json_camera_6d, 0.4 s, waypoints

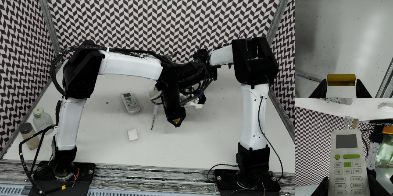R 81 -64 902, -97 24 -2, 21 79 -58, 54. L 106 81 827, 21 69 69, 17 67 -73, 42. Camera 707, 0 -75 -66
{"right": {"position": [0.081, -0.064, 0.902], "rotation": [0.120, 0.563, 0.818, 0.212, 0.790, -0.575], "gripper": 0.054}, "left": {"position": [0.106, 0.081, 0.827], "rotation": [0.962, -0.272, -0.026, 0.169, 0.667, -0.725], "gripper": 0.042}}

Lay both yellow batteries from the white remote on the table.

{"right": {"position": [0.081, -0.065, 0.902], "rotation": [0.120, 0.562, 0.818, 0.212, 0.791, -0.574], "gripper": 0.013}, "left": {"position": [0.120, 0.124, 0.844], "rotation": [0.977, -0.145, 0.156, 0.213, 0.638, -0.740], "gripper": 0.036}}
